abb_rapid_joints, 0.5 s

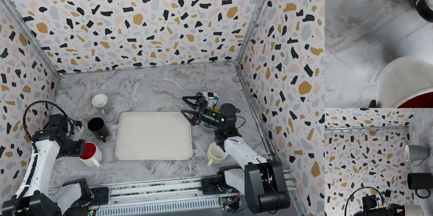R joints 4 62 20 41 -51 92, 288 -153 239, 57 82 -1, -3 0 -100, 95. L joints 8 60 46 -67 4 13, 175 316 110, 17 -6 -98, -11 -99 4, 7. Camera -171 -40 943, 54 -2 -84, -8 -100 -2
T_ROB_R: MoveAbsJ [3.7,61.9,20.4,41.0,-51.4,92.2], vmax, fine, tool0;
T_ROB_R: g_MoveTo 94.5;
T_ROB_L: MoveAbsJ [7.6,60.3,45.5,-66.7,4.1,13.5], vmax, fine, tool0;
T_ROB_L: g_MoveTo 7.1;

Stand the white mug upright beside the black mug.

T_ROB_L: MoveAbsJ [8.2,61.6,34.9,-53.2,3.7,16.2], vmax, fine, tool0;
T_ROB_L: g_MoveTo 0.0;
